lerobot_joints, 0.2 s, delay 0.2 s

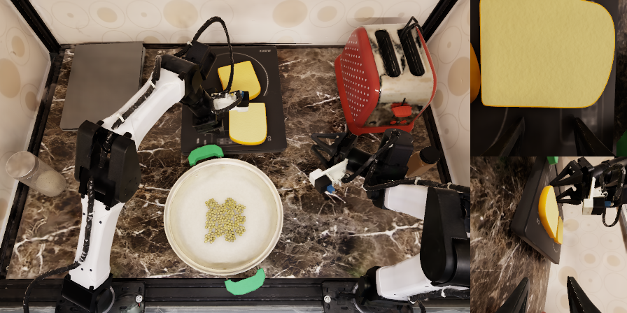R joints -6 94 29 35 -57 -111, 355 -207 104, 57 78 -27, 25 15 96, 42. L joints -27 138 122 -65 22 61, 433 37 68, -2 -39 -92, -100 -3 4, 54. Camera -6 -8 847, 40 0 -92, 0 -100 -1
{"right_j1.pos": -6.4, "right_j2.pos": 94.2, "right_j3.pos": 28.6, "right_j4.pos": 35.0, "right_j5.pos": -57.4, "right_j6.pos": -110.5, "right_grip.pos": 45, "left_j1.pos": -27.3, "left_j2.pos": 137.5, "left_j3.pos": 122.0, "left_j4.pos": -64.6, "left_j5.pos": 21.8, "left_j6.pos": 60.8, "left_grip.pos": 58}

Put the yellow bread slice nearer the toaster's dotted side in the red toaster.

{"right_j1.pos": -6.4, "right_j2.pos": 94.2, "right_j3.pos": 28.6, "right_j4.pos": 35.0, "right_j5.pos": -57.4, "right_j6.pos": -110.5, "right_grip.pos": 45, "left_j1.pos": -31.6, "left_j2.pos": 137.7, "left_j3.pos": 120.3, "left_j4.pos": -58.2, "left_j5.pos": 19.6, "left_j6.pos": 52.2, "left_grip.pos": 58}
